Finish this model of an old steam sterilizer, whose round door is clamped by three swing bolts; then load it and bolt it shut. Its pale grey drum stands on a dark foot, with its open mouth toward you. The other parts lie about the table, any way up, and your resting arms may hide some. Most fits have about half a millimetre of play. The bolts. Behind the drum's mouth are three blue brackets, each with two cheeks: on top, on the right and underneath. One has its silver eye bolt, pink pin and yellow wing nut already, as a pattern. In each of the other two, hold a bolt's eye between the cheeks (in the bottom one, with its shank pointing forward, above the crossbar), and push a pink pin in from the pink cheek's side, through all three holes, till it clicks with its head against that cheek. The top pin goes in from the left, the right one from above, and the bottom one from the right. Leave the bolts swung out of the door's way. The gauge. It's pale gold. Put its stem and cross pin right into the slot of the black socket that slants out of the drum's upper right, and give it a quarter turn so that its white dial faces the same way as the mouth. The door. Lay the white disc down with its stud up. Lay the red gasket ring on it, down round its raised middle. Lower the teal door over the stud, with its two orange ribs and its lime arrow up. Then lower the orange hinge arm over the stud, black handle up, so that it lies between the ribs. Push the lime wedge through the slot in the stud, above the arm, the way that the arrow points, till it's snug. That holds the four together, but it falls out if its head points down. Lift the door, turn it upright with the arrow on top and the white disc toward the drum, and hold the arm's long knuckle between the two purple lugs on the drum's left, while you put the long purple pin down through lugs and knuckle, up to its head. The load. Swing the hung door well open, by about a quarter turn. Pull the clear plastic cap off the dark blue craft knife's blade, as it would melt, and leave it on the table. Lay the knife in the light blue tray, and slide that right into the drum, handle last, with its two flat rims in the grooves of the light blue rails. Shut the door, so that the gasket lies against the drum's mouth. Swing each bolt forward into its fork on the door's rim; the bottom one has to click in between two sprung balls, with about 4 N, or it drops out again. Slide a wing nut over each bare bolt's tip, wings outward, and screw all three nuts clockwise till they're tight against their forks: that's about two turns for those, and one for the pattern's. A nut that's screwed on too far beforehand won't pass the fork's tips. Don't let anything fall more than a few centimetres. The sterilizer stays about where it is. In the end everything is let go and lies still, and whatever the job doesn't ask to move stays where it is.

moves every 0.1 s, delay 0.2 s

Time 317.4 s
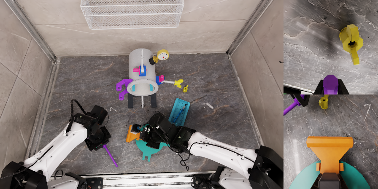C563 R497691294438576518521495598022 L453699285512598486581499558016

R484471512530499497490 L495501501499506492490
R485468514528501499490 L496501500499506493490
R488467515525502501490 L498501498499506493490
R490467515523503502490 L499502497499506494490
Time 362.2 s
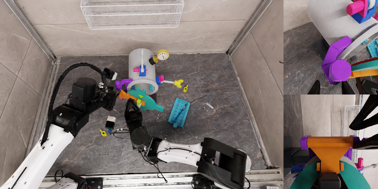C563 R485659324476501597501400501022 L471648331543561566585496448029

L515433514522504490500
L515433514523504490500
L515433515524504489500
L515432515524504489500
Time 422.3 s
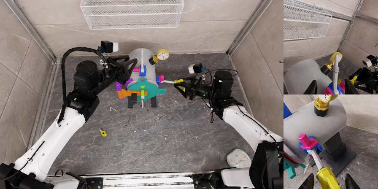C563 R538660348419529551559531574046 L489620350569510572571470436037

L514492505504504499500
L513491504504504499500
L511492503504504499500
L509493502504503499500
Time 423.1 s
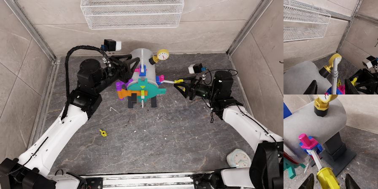C563 R538660348419529551559531574046 L492620351570509571570470435037

L504496500502502500500
L503496499
L502499498
hold
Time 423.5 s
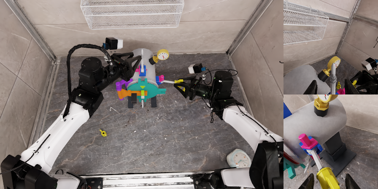C563 R538660348419529551559531574046 L493619352571507570568471433037

hold
hold
hold
R501496502502502501500 L501501502500500500483
R501493504505504502500 L502501503500500500483
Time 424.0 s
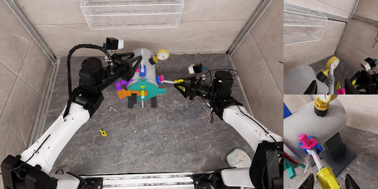C563 R538660348419529551559531574046 L494619352572507569568472432037

R501492502506506503500 L507500508500500500490
R501490500507508504500 L512500512
R501487498507510505500 L515502514501500501500
R501481497509511505500 L514504515
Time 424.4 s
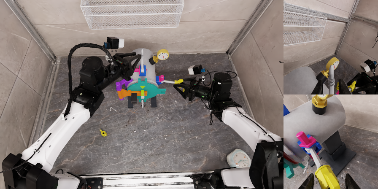C563 R538662347420529553560533573046 L495618353572506569568472432021

R501477497511511506500 L510503510504498504500
R502477497511511506500 L507501506506498506500
R502478498511512507500 L503497497512498510500
R502478498511512507500 L500495491516498514500
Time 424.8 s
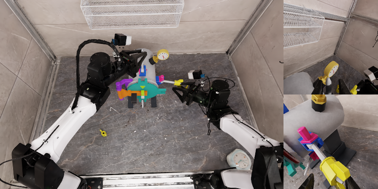C563 R537664344424525559565534568046 L500619356574507567567474430021

R501477498511512507500 L498496485518498516500
R501476498511513507500 L496496478520498518500
R501476498512513507500 L496497472521499518500
R502476498512513507500 L496499471522499519500
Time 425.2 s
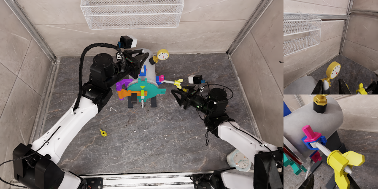C563 R536664341428520566568536564046 L501619355572506569569493428021

R502476498512513507500 L495503474522499519500
R503475499512513507500 L495506477521499519500
R502475498512513507500 L494508479521498519500
R502476498512513507500 L494508480522498519500
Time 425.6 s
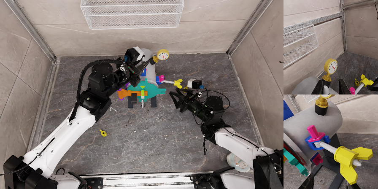C563 R534664339433515573572536559046 L502618346573506568566521428021

R500479496511512507500 L493509482522498519500
R499481496510510506500 L493509483522498519500
R500483497509508505500 L493510485522498519500
R501484499507507505500 L494510486522498519500
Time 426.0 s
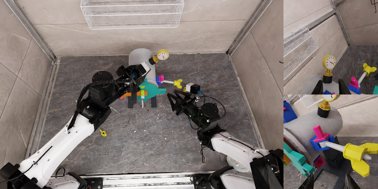C563 R531664336438510578576536555046 L502621340573506568558547434021

R504485501506505504500 L494511487523498518500
R505487502505504503500 L493511488523498518500
R506488502505504503500 L493512489522498518500
R505489502505503503500 L493510490522498518500
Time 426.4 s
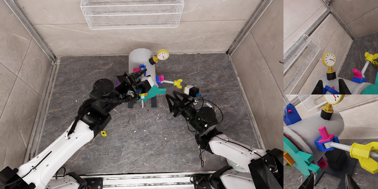C563 R530663335441506580577536554046 L503625336573506568546570445021

R505489502504503503500 L494510491522498518500
R504489502504503502500 L494511492522499518500
R504491502503503502500 L494512493520499517500
R503493501503502501500 L493511494518499515500
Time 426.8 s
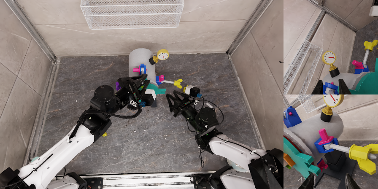C563 R530662335442504581577536553046 L503629334573506569530587461021

R501494501 L494509494516498513500
R500497500 L494508494515498512500
L494507495514498511500
L494507495513498510500
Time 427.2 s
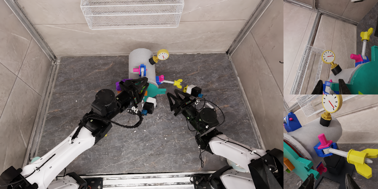C563 R531660336443502582578535552046 L503632333573506569515596476021

L493507496513498510500
L494508496512499510500
L494509497511499510500
L494510497509499509500
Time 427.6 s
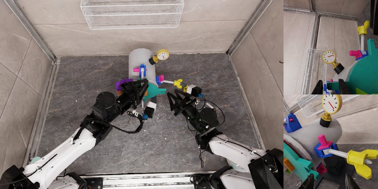C563 R531660336444501583578535552046 L502634332572505569504599489021

L494510497507498507500
L494511498504498506500
L494510498502498504500
L495508498
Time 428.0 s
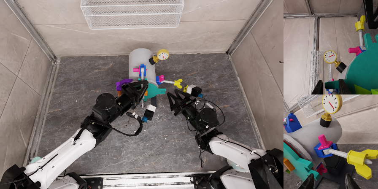C563 R531660336444501583578535552046 L502635332572504569495600499021

L495508498
L495508498
L495508498
L495506498
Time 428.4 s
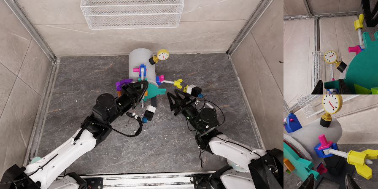C563 R531660336444501583578535552046 L502636332572504569493600502021

L496501499
L498498499
L499498500
hold
